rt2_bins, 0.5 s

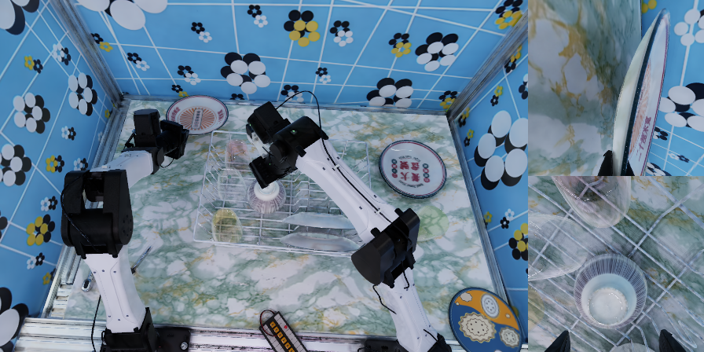R 398 35 156, 23 17 -96, 59 -80 -1, 63. L 570 298 69, 76 -26 -59, 57 -15 80, 5. Camera 10 39 865, 47 1 -88, 5 -100 1

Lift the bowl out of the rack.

0 128 130 128 129 128 129 77 127 128 123 127 130 128 255
